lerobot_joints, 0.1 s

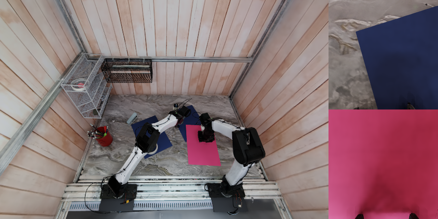R joints 14 103 62 -47 0 17, 301 -232 15, 2 0 -100, -6 -100 0, 43. L joints -42 148 126 -40 -27 -39, 493 -40 16, 61 7 -79, 6 -100 -4, 43. Camera -115 51 892, 63 -1 -78, -1 -100 0
{"right_j1.pos": 13.6, "right_j2.pos": 103.1, "right_j3.pos": 62.1, "right_j4.pos": -47.4, "right_j5.pos": 0.2, "right_j6.pos": 17.2, "right_grip.pos": 46, "left_j1.pos": -41.9, "left_j2.pos": 148.3, "left_j3.pos": 125.5, "left_j4.pos": -40.1, "left_j5.pos": -27.3, "left_j6.pos": -38.5, "left_grip.pos": 46}

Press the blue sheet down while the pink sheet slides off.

{"right_j1.pos": 7.1, "right_j2.pos": 104.0, "right_j3.pos": 61.5, "right_j4.pos": -47.3, "right_j5.pos": -0.1, "right_j6.pos": 10.5, "right_grip.pos": 45, "left_j1.pos": -41.9, "left_j2.pos": 148.6, "left_j3.pos": 125.8, "left_j4.pos": -40.9, "left_j5.pos": -27.2, "left_j6.pos": -38.5, "left_grip.pos": 45}
